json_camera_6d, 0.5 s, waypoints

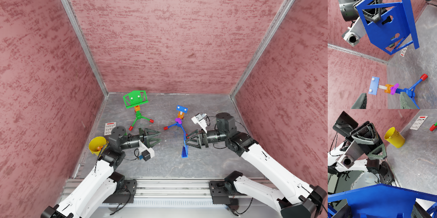R 109 148 622, -96 19 20, 20 -3 98, 71. L -27 136 640, 97 -13 22, 1 88 48, 42. Camera 863, 3 -63 -78
{"right": {"position": [0.109, 0.148, 0.622], "rotation": [-0.192, -0.981, 0.007, 0.202, -0.033, 0.979], "gripper": 0.071}, "left": {"position": [-0.027, 0.136, 0.640], "rotation": [0.261, 0.464, -0.847, 0.009, 0.876, 0.482], "gripper": 0.042}}

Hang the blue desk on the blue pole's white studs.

{"right": {"position": [0.067, 0.119, 0.582], "rotation": [-0.059, -0.996, -0.067, 0.052, -0.070, 0.996], "gripper": 0.031}, "left": {"position": [-0.003, 0.158, 0.606], "rotation": [0.068, 0.213, -0.975, 0.081, 0.973, 0.218], "gripper": 0.043}}
